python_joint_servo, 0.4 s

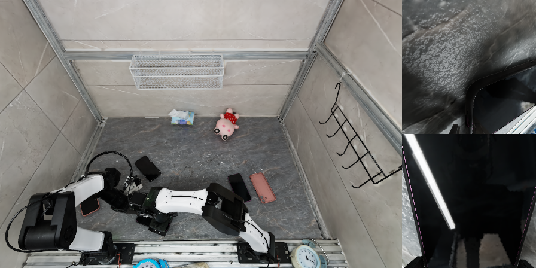R joints 74 125 95 -61 0 2, 113 89 24, -1 -1 -100, 95 -32 -1, 72. L joints 2 83 37 -56 30 23, 158 227 25, -18 -51 -84, -24 -81 54, 12. Camera -117 -57 888, 64 -1 -77, -1 -100 0
right.servo_j([1.299, 2.175, 1.656, -1.071, 0.000, 0.040])
right.gripper.move(0.072)
left.servo_j([0.033, 1.457, 0.641, -0.972, 0.528, 0.394])
left.gripper.move(0.012)

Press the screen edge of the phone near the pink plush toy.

right.servo_j([1.299, 2.207, 1.622, -1.069, 0.001, 0.039])
left.servo_j([-0.003, 1.470, 0.645, -0.939, 0.544, 0.377])
left.gripper.move(0.011)
